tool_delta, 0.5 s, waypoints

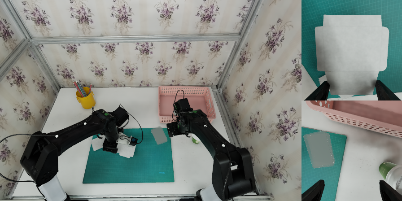R 141 768 441, -6 95 31, 98 0 19, 85. L -178 796 379, 2 100 3, -19 4 -98, 68. Camera 881, 0 76 64, 100 0 0

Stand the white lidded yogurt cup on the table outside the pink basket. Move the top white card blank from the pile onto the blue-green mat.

R518420529506499479497 L562516507495500543497
